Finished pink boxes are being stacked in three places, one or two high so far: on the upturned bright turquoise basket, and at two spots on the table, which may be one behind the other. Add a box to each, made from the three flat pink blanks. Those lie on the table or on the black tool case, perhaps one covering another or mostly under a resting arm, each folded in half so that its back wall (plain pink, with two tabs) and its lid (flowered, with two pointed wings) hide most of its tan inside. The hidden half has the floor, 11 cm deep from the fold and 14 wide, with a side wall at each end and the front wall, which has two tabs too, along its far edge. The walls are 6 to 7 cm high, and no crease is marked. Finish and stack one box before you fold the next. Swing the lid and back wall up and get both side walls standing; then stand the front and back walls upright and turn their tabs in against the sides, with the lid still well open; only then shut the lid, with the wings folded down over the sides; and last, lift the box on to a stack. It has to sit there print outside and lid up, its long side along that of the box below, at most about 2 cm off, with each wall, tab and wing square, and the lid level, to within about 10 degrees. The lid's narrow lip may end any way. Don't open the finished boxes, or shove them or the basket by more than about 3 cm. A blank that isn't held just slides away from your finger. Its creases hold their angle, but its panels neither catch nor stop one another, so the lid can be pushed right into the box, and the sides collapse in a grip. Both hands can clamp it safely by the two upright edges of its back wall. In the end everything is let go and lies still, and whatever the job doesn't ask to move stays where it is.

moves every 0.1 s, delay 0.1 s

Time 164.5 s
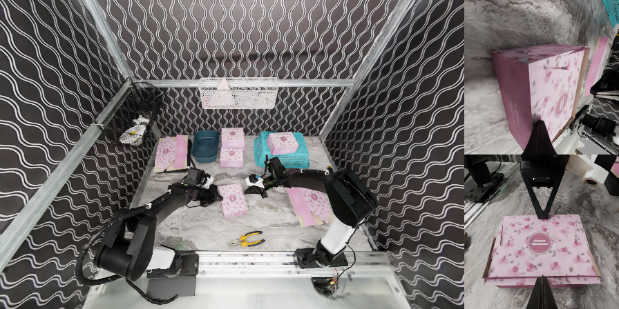C552 R514679330412544482480501598000 L489683325568571514569430516000

hold
R506501502498499506500
R512502504497499512500
R510514506495499518500
R507529506492499522500
R500539498491498518500
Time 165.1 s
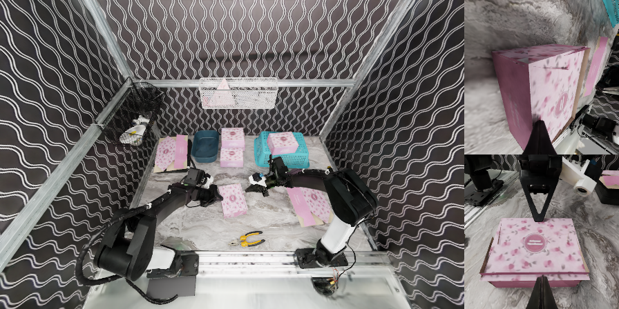C552 R516679333408535483481498598000 L489683325568571514569430516000

R496535493493498514500
R491516493498498510500
R488505493500498508500
R491500491499498505500
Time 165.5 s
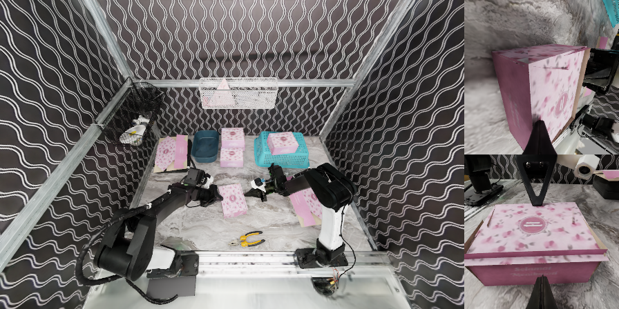C552 R515690333405524482481500598000 L489683325568571514569430516000

R497501489497499502500
R502501490495499501500
R503498490495499500500
R503494491496499499500
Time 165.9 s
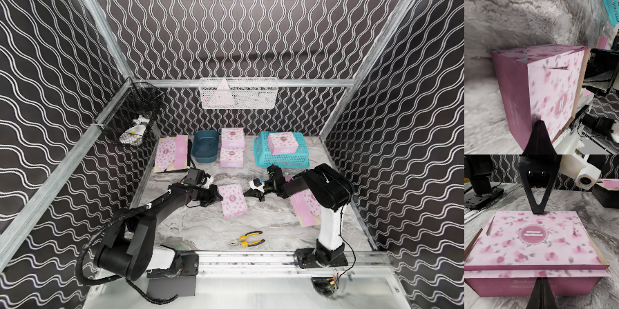C552 R513688332404521482481498598000 L489683325569571514569430517000

R503491490497499498500
R503489490497499496500
R502490490498499495500
R499487492498499493500
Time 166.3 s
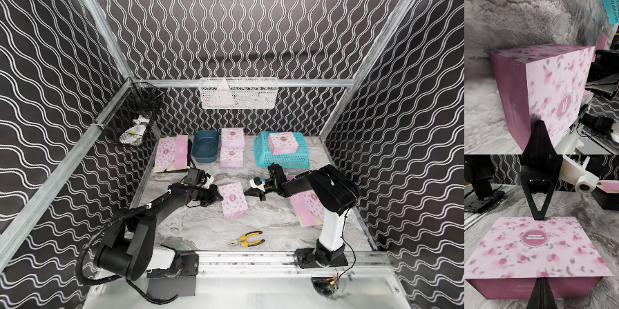C552 R514685331404523482481499598000 L490683325569571514569429516000

R497483496499499491500
R497486497500499493500
R498493497499499495500 L498501500
R501503495498499497500 L498502499
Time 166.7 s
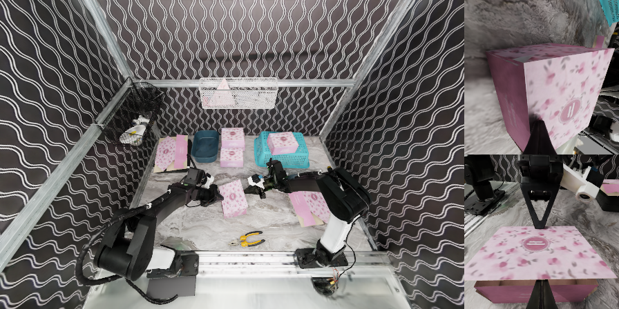C552 R513678331406529482481499598000 L490683325570570514568428516000

R502507496497499498500 L498502500
R501506497 L498502500
R501504498 L498502500
R501504499 L498502500
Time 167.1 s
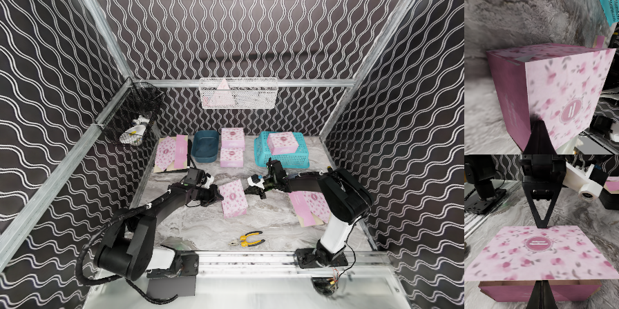C552 R513679330407530481480500598000 L490683325570570514568429516000

R500504499 L498502500
R500503499 L498502500
R500503500 L498502500
R500503500 L498502500
R500503500 L498502500
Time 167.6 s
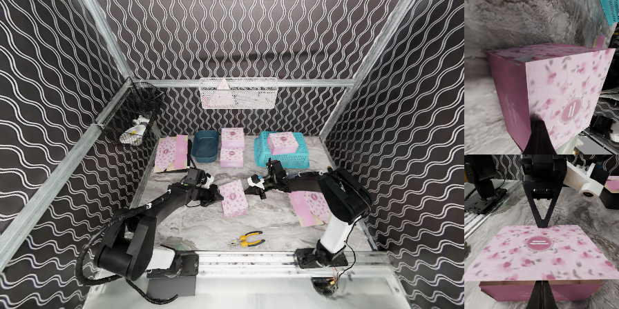C552 R513679330407531481480501598000 L490683325570570514568429516000

L498502500
L498502500
L499501500
L498501500
R500498498501500498500 L498501500
R500497497501500496500 L498501499
R498492496502500492500 L497501499
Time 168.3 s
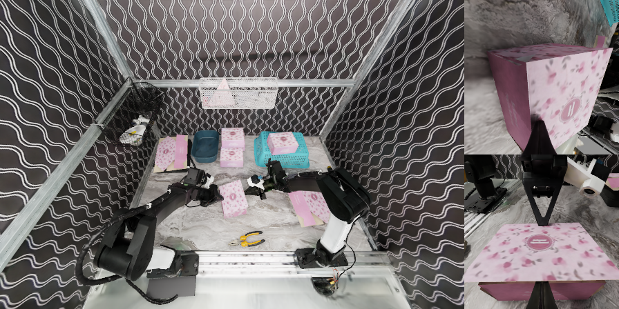C552 R513680330407531480480502598000 L490683325570570514568429516000

R496485496504500490500 L497500499
R494478496505500488500 L496500499
R492473496506500487500 L496500498
R491475496505501486500 L496500498
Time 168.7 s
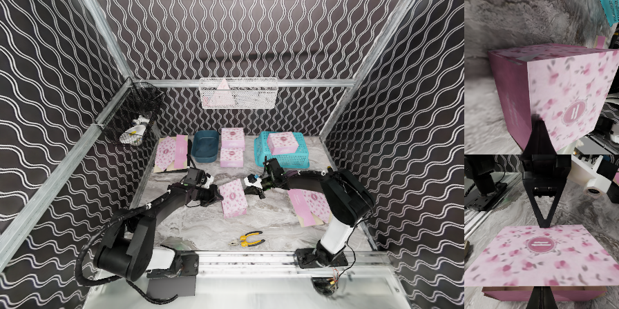C552 R511677329410539479478502598000 L490683325569571514569429516000

R492478495504501485500 L496500498
R498488496502502487500 L498497499
R500491496502503487500 L498497499
R500492497502503488500 L498497499
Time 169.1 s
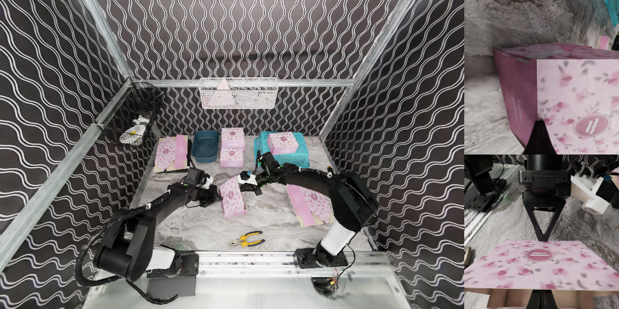C552 R506670329415549480477501597000 L489683324568572514570430517000

R498488497503502489500 L497497499
R497486499504502492500 L498496499
R498488499503502493500 L502491504504501496500
R499491499502503494500 L505489507506502495500
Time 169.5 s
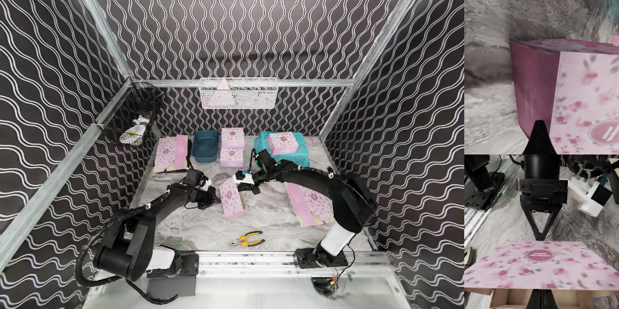C552 R504668328419556480477501597000 L486686322565575511572434521000

R499490499502502494500 L505489507506502495500
R498489500502502495500 L505489506505502496500
R499490500501503495500 L505490505504501496500
R501494500501503496500 L503492504503501497500
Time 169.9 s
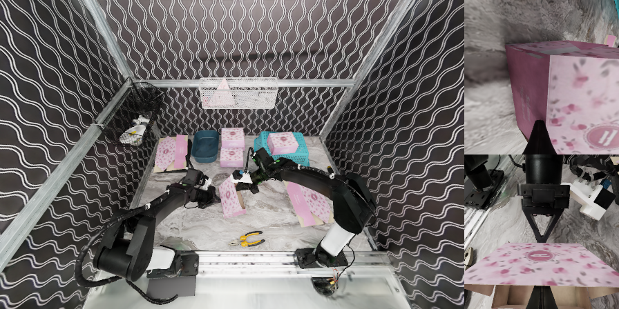C552 R502666328422559481477500597000 L487685323567573512571432519000

R503498500500503497500 L502495503
R503498501500503497500 L501498502
R503497501500503498500
R503497501500502498500
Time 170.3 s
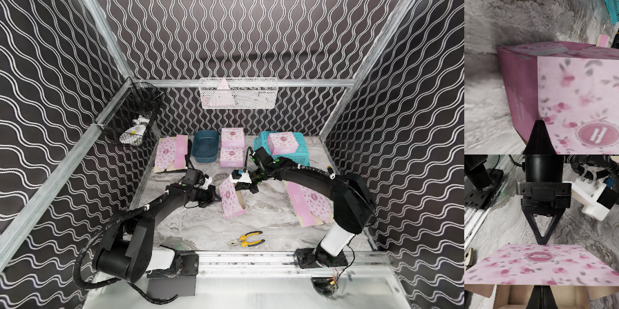C552 R502666328422560481477501597000 L488683323569571513569430516000

R502496500
R501495500
R500495501
R500495500
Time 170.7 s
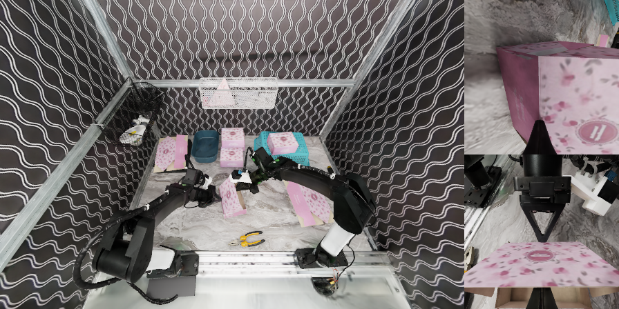C552 R503666328424562482479502598000 L488683323569571514569430516000

R499495500
R499497500
hold
hold
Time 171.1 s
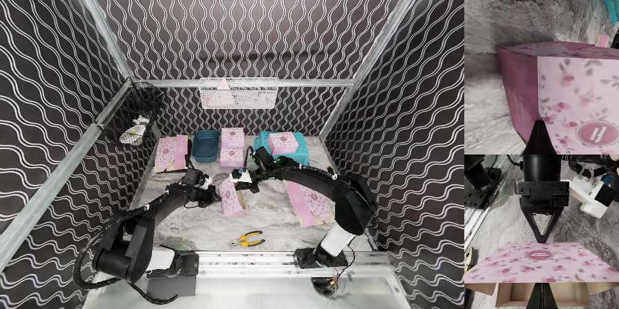C552 R503665328423562483479501598000 L488683323569571514569430516000

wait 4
R511503502501500497514
R522505505502500494512
R525511518503500491537
R524516531504500488528
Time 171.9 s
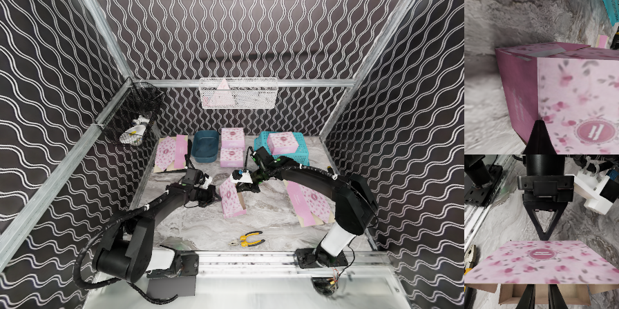C552 R505665328425564482478502598018 L488683324569571514569430516000

R520521538504499487515
R509533537502499485507
R502540532499498484506
R489542521499499487500
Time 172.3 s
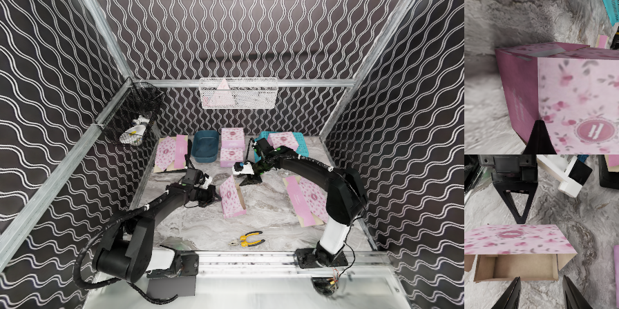C552 R507667341430571488480497598044 L488683324569571514569430516000

R480541510499499491500
R483536499498499494500
R480536495498500496500
R479537497498501497500
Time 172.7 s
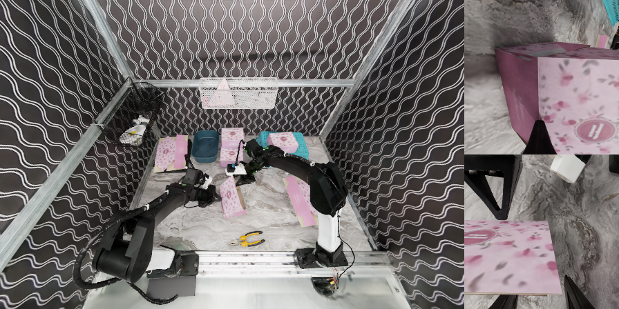C552 R502675344436575486477499597045 L488683324569571514569430516000

R483536498499502498500
R487537495498502497500
R496531495498502497486
R503527495497502497486
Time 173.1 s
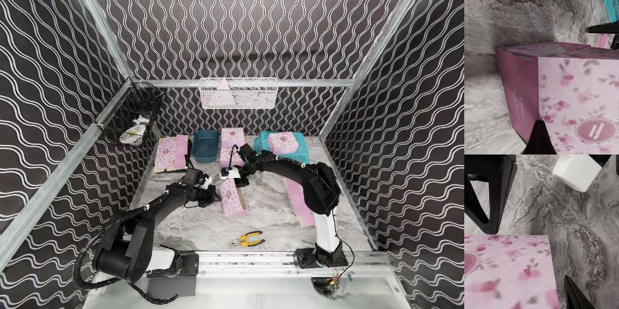C552 R495680342435575487477497597042 L488683324569571514569430516000

R505524499497502496479
R505522502497502496486
R504520504497501496483
R504520506497501497490
